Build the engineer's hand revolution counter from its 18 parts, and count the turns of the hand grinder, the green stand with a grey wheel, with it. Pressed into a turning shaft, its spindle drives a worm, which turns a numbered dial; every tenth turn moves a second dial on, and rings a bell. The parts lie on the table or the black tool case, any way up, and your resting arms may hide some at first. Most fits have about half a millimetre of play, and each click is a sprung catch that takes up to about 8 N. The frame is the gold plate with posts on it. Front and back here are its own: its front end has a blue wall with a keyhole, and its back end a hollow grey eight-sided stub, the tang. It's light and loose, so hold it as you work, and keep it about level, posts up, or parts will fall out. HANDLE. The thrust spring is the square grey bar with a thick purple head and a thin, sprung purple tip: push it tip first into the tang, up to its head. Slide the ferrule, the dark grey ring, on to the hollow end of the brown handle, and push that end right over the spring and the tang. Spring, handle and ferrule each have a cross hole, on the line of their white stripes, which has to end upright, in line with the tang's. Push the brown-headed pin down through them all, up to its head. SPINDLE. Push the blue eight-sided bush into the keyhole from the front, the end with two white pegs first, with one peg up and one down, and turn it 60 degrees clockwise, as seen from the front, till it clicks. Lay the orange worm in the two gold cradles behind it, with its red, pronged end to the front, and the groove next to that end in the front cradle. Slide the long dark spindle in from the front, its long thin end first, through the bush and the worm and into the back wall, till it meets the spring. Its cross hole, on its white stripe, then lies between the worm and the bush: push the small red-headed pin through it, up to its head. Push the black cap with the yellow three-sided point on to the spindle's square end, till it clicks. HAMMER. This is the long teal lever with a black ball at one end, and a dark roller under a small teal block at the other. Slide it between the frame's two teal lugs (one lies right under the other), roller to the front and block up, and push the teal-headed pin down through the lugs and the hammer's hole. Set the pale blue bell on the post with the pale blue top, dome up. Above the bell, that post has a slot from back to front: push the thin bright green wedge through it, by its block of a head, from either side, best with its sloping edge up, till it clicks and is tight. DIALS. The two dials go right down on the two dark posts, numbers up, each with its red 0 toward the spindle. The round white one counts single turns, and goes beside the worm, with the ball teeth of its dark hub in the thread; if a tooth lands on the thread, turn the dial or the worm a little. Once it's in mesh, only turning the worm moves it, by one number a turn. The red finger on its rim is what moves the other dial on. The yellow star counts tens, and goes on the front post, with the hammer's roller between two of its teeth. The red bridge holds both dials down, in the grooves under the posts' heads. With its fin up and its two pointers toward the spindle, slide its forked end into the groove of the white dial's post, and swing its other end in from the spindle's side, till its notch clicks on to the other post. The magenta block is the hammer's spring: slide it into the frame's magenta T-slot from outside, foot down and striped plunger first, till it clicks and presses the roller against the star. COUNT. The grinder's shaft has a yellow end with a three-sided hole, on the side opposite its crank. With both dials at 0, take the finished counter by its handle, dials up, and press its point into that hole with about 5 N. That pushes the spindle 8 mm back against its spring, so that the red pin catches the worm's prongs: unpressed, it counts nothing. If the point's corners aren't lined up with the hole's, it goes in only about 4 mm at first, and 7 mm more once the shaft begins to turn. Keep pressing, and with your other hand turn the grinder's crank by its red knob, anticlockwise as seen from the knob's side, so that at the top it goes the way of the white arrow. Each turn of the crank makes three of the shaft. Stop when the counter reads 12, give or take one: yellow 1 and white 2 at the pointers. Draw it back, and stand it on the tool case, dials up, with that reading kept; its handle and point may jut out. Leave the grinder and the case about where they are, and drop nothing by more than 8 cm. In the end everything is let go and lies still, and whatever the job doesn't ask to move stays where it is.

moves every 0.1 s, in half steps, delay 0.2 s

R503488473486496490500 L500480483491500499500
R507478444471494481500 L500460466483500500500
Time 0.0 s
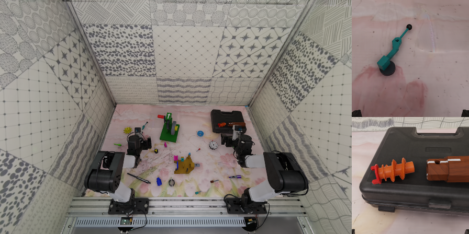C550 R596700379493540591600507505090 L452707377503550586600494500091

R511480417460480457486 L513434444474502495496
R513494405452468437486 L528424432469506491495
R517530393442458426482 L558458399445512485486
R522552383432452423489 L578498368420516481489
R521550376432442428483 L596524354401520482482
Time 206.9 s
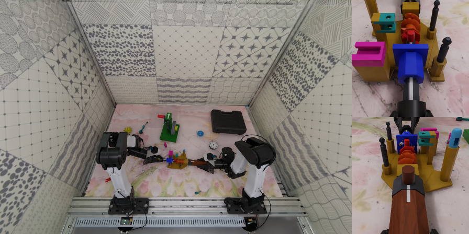C550 R543716335404526513514501599032 L486714342588546492490501401024

R493512492494498496490 L526470490494502479490
R493512492494498496490 L524470491495500481490
R493512494494498496490 L522472491495500481490
R493512494494498496490 L522472491495500481490
R493512494494498496490 L522472491495500481490
R496516495492500495490 L516478496496500484490
R500518496492502495490 L510484498498500488490
R502522495489504493490 L504488500499498492490
R500522496491504493490 L506486500499498492490
R501516497493502494490 L501490502500498494490
R502510499497502497490 L497494503501498497490
R501504502499502498490 L494498507502498499490
R501498504500502500490 L489502506501498502490
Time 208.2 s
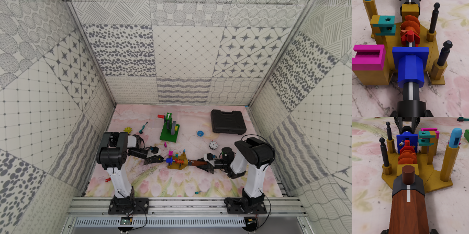C550 R543716335404526512513501599032 L486714341589545491490500401024

R501498504 L489502506
R501498504 L493502505
R501498504 L495502504
L497502503
L497502503
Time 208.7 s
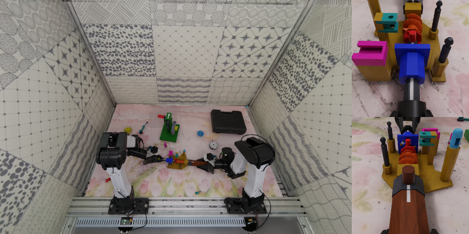C550 R543716335404526512513501599032 L485714342589545493491500400024

L497502503
L497502503
L496502501
hold
hold
hold
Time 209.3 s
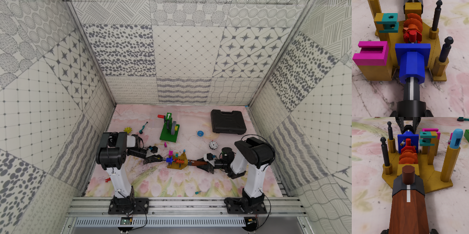C550 R543716335404526512513501599032 L485714342589546492491501400024

hold
hold
hold
hold
hold
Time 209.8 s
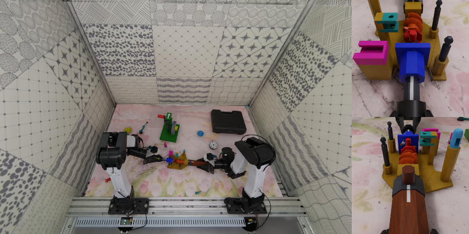C550 R543716335404526512513502599032 L485714342589546492491501400024

hold
hold
L500500500501500502515
L500500500501500502515
L500500500501500502513
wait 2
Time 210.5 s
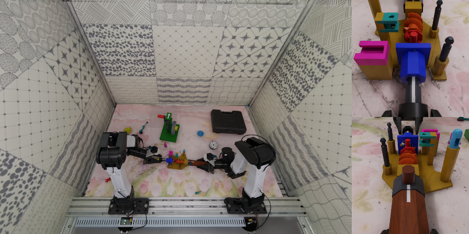C550 R543716335404526512513502599032 L485714342589546492491501400037

hold
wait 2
L481488496498502501500
L462476491
L449460500493496505500
L440452512488490509500
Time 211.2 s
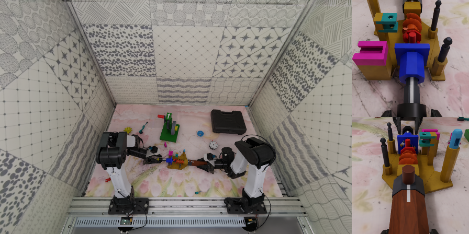C550 R543716335404526512513502599032 L484713342588546492490500400037

L444430528484478519500
L446412544480466527500
L439404560475450535500
L428408575469440542500
L414428588465428548495
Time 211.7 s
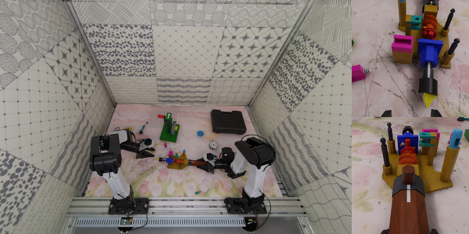C550 R543716335404526512513502599032 L474701349584554501503497400037

L405446598463420550495
L398476603465414554500
L394498609467410555500
L398530607471414554500
L402558608474420550500
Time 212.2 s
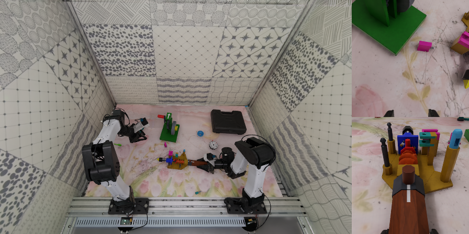C550 R543716335404526512513502599032 L459686369559577523546491412033

L419568591480436542500
L432562579488448535500
L443548564495460527500
L455536556500470523500
L464532552502476521500
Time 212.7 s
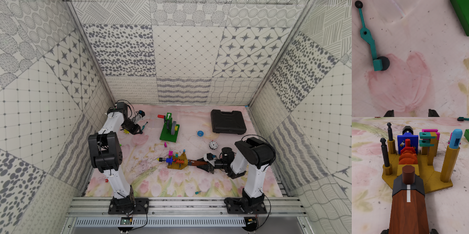C550 R543716335404526512513502599032 L446696383527593524578493438033

L470530550503482518500
L476522543505486513500
L480512533506492511500
L483502528507494508500
L487500527507496506500
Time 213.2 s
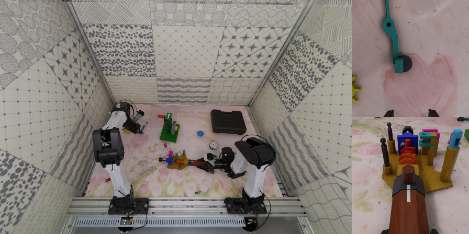C550 R543716335404526512513502599032 L442703388516596523585498448033

L487500527508498505500
L488502526507498506500
L490504519506498504500
L492502514
L497500508
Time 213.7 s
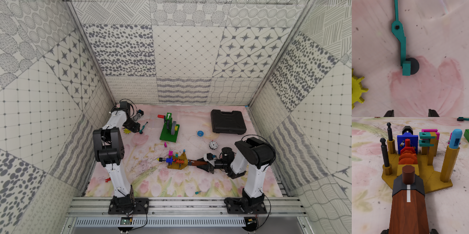C550 R543716335404526512513501599032 L440703390514596525586501449033

L497500503
hold
hold
hold
hold
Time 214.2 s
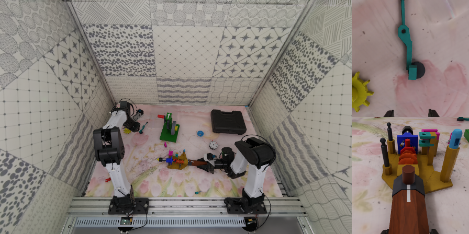C550 R543716335404526512513501599032 L440703391513596527586502450033

L508518510
L514536520
L512534519
L513536517500502500495
L510528515503500501495
L508528516
L509532512
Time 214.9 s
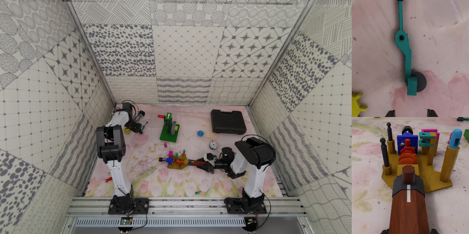C550 R543716335404526512513501599032 L441709394513596525586502450030

L508532505
L509530501
L507526497
L509528495
L508530493
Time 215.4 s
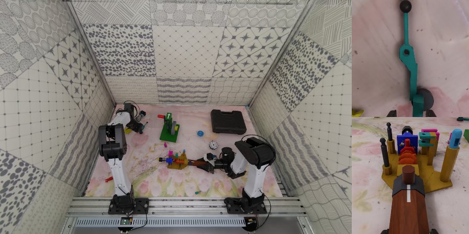C550 R543716335404526513513501599032 L442713397513595528587503450029

L507532491
L507528489
L507522489
L508516488
L508514486
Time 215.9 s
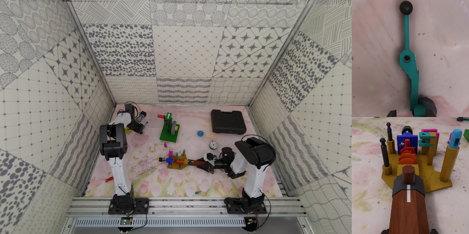C550 R543716335404526513513501599032 L442715398512595528587503450029

L508514486
L506514487
L504510488
L503506492
L502504495
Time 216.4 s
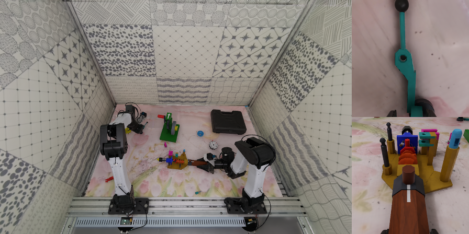C550 R543716335404526513513501599032 L442717397513595527587503450029

hold
hold
L500498500500500500472
L500498500500500500472
L500498500500500500490
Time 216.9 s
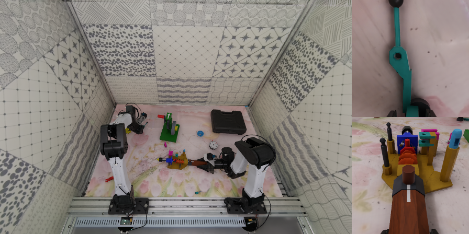C550 R543716335404526513513501599032 L443717396513596526586502450019

L500500500500500500492
L500500500500500500492
L500500500500500500492
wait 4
L496476491498508501492
L494454479496514500492
L462438450496534501492
L431422426498552501492
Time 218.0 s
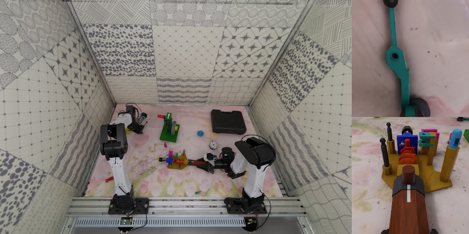C550 R543716335404526513513501599032 L443717396513596526586502449009

L424408396502570499492
L435406373504582499492
L502418358501590497492
L555432359500594496492
L604446373500586494492
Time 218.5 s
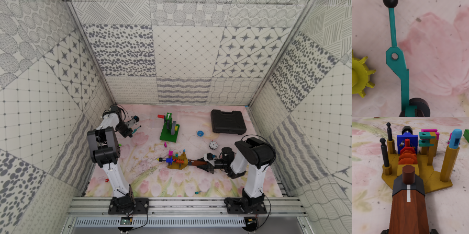C550 R543716335404526513513501599032 L429706381517597519568503427009

L624456388500574494492
L640464406502562493492
L643470415502552493492
L642476424501544491492
L642478429499538492492
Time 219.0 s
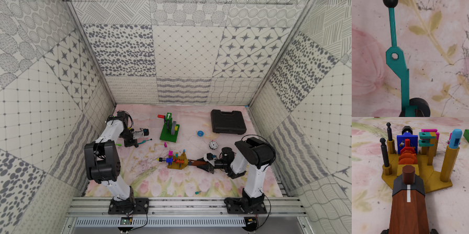C550 R543716335404526513513501599032 L449699359523597508525502403009

L637482437499530492492
L631484444497524493492
L610486456500518494492
L592486465500512494492
L572488475500508494492
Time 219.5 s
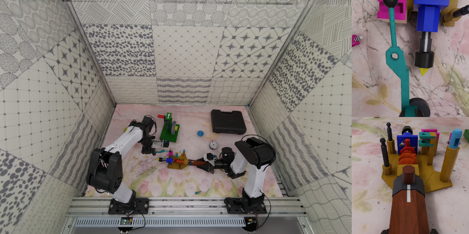C550 R543716335404526513513501599032 L478698346524597499495500400009

L559488480500506494492
L549488488500504496492
L544490492500504496492
L536496499
L529500504502502495492
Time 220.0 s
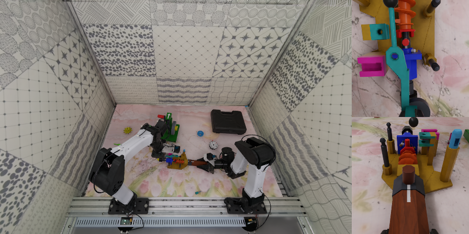C550 R543716335404526513513501599032 L492698340525597497486500401009

L519508506
L511514502
L506512500
L503506497
L504498499
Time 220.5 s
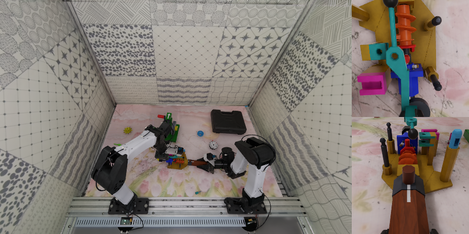C550 R543716335404526513513501599032 L495700340526597497484501401009

L504498499
L503498497
L502498495
L502498495
L502498495
L502498495
L501498497
L501498497
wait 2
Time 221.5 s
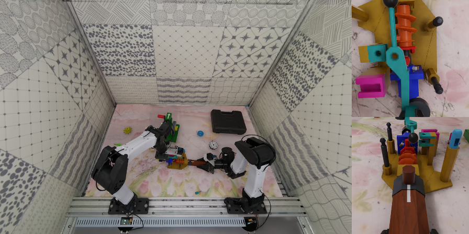C550 R543716335404526513513501599032 L496701340527596497485502401009

hold
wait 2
L500504500
L500510500501502502492
L500512500
L501516504
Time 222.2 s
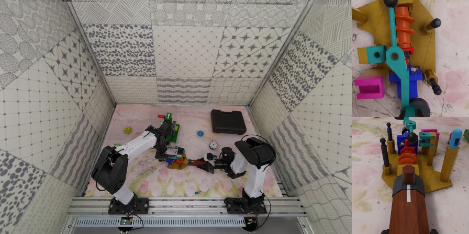C550 R543716335404526513513501599032 L496701339527596497484501401009

L502518506
L503518507
L503520507503502503492
L504522509
L504520509
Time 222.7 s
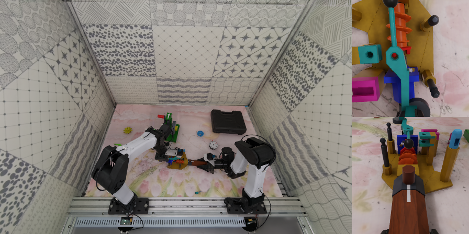C550 R543716335404526513513501599032 L496703339527596496484500401009

L502516512
L501510515
L501508515
L501506513
L501504513
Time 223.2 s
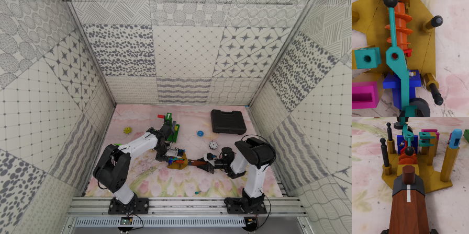C550 R543716335404526513513501599032 L496705339526596496484500401009

L501504513
L501504513
L501502513
L500500511
L501498508
L500496506
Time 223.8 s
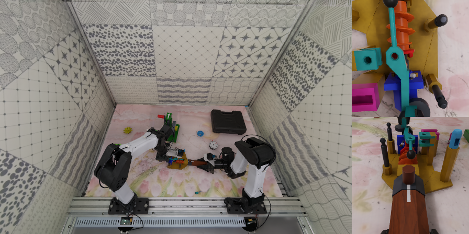C550 R543716335404526513513501599032 L496706340526597496484500401009

L502496506
L501496504
hold
hold
hold
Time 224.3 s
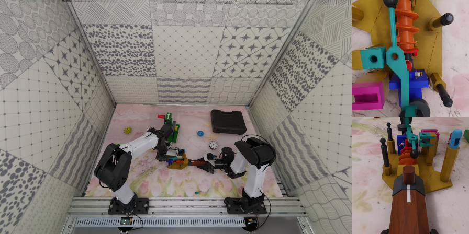C550 R543716335404526513513501599032 L496706341525597497483502401009

L500500500
L499498503500502500492
L501498504
L501498504
L501502502
hold
L499502503
L497502503
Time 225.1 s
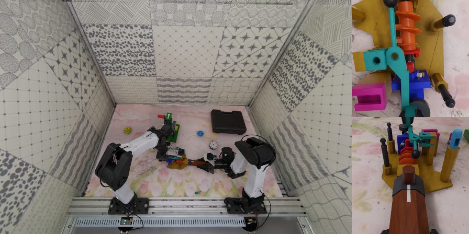C550 R543716335404526513513501599032 L497705341525597497482502402009

L497500503
L497498503
L497496503
L499496503
L499498503
L501498504
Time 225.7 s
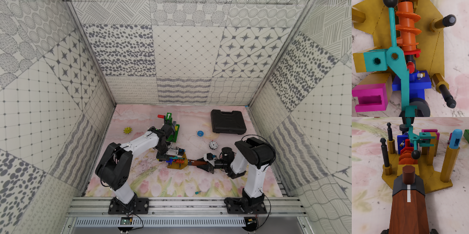C550 R543716335404526513513501599032 L497705341525597497482502402009

L500498504
L500500504
L500500504
L500498504
L500498504
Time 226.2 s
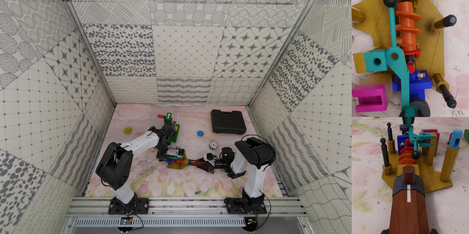C550 R543716335404526513513501599032 L497706342525597497482501402009

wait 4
L500500500
L497500499
L497500499
L500498500
L502500499
L503500501
L501502502
L499502503
L499500503
L499500503
L501498502
L503496501
L503498501
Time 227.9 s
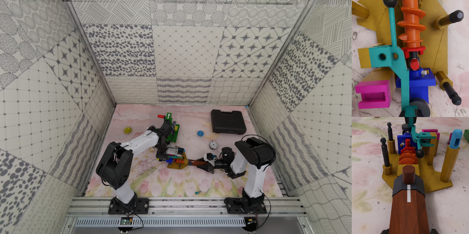C550 R543716335404526513513501599032 L496706343525597497483502402009

L504498500
L503500501
hold
hold
hold
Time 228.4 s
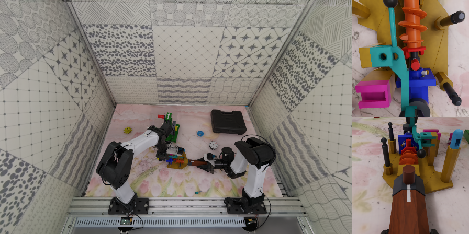C550 R543716335404526513513501599032 L496706343525597497483501402009

hold
hold
L502500506
L504498511
L504498509
L501500504
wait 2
L501498502500502500492
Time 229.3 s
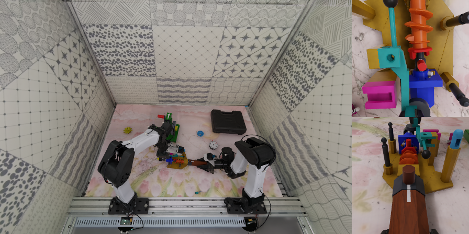C550 R543716335404526513513501599032 L497706345525597497482502402009

L500500504499504498492
L500500504
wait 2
L503500497
L503500497
L503500497
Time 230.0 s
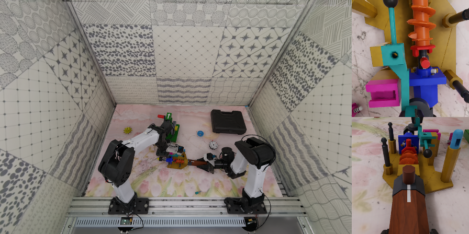C550 R543716335404526513513501599032 L496706346525597497480502402009

L503500497
L503500497
L503498497
hold
L503498497
L503498497499500498492
L503498497
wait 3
R500500500502500499514 L502500499501500497515
R500500500502500499512 L500500500502500499515
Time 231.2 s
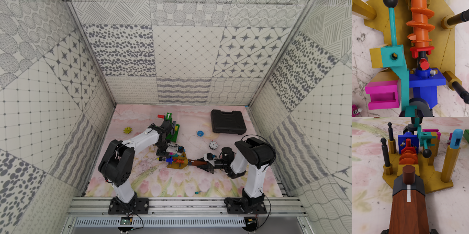C550 R543716335404526513513501599032 L497706345526597497480502402009

R500500500502500499511 L500500500502500499512
L496502500
L494502500
L494502500
L491502499
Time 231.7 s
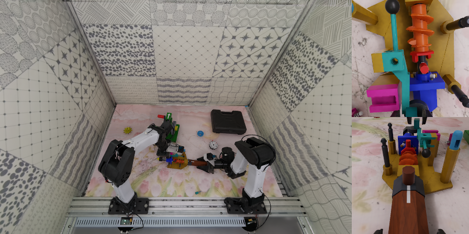C550 R543716335404526513513501599043 L498705345528596496480502402022

L491502499
R522500490496498500500 L485484495498500505500
R543500479491496499500 L479464491496500506500
R553486477487498499500 L480448493496500506500
R549476473485498499500 L480436499
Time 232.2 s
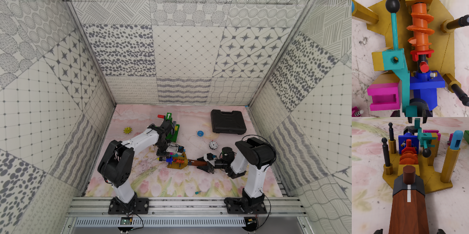C550 R544715336404526513513500599043 L497705345527596496480502402022

R530470465483496496500 L485440501
R518470463481494490500 L489448498
R512470429485482465491 L493454498499502503500
R514470401487472443491 L494454500
R518484367484464418489 L494466500
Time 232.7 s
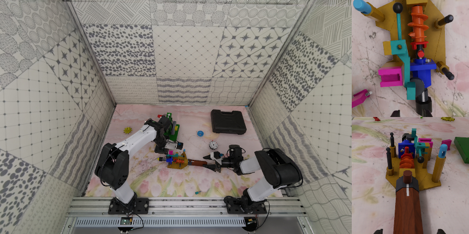C550 R551706334405529514514497599041 L496694345527596497481502402022

R524504333476460398493 L496478500
R527512323480460390494 L495490498
R534508331488460389500 L496492500
R539524365492470405500 L497492503
R540544408494482421500 L497492503
